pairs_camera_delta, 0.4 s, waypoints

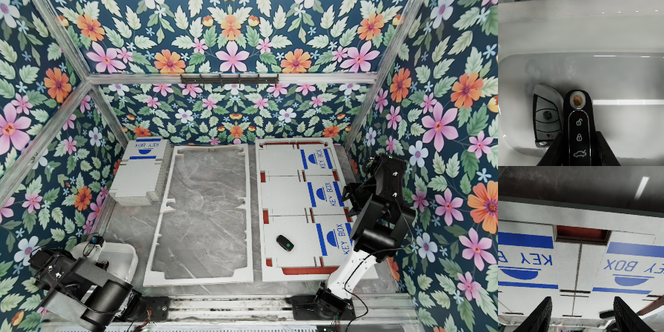R 368 154 875, -29 60 75, 11 80 -60, 61. L -530 376 822, -8 39 92, 99 11 4, 31. Camera 916, 0 -62 -79

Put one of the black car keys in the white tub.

R: position x=+0 y=+0 z=+0 rotation rx=+0.0 ry=+0.0 rz=+0.0 grip=-1 | L: position x=+9 y=-1 z=+9 rotation rx=+3.3 ry=+2.1 rz=-1.6 grip=-20
